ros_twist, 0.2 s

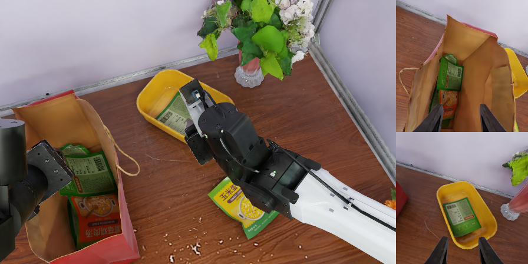R 451 -100 227, 85 11 -52, 23 -96 16, 39. L 409 173 298, 65 -3 -76, 24 -94 25, 46. Camera 154 -3 774, 44 -14 -89, -31 -95 -1

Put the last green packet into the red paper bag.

right_twist: {linear: {x: 0.006, y: -0.014, z: -0.019}, angular: {x: -0.27, y: 0.05, z: 0.16}}
right_gripper: {position: 0.040}
left_twist: {linear: {x: -0.052, y: -0.014, z: 0.091}, angular: {x: -0.15, y: -0.24, z: 0.02}}
left_gripper: {position: 0.046}
